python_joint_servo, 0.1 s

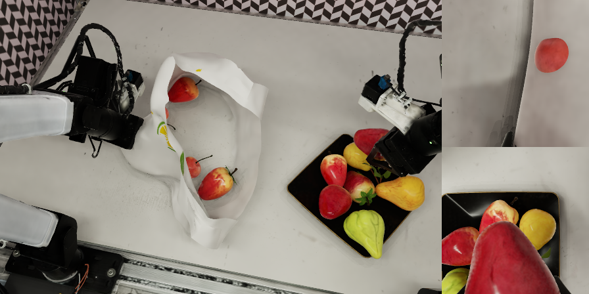R joints 9 71 57 -55 -18 -42, 260 -212 143, 27 33 -90, 80 -60 2, 53. L joints -3 77 30 -13 4 7, 289 274 24, 48 -11 -87, -22 -98 0, 2. Camera -129 -12 690, 53 11 -84, 20 -98 -1
right.servo_j([0.159, 1.245, 0.995, -0.965, -0.307, -0.740])
right.gripper.move(0.053)
left.servo_j([-0.061, 1.346, 0.521, -0.225, 0.066, 0.131])
left.gripper.move(0.002)

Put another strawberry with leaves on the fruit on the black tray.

right.servo_j([0.023, 1.317, 0.991, -0.939, -0.424, -0.944])
right.gripper.move(0.047)
left.gripper.move(0.000)
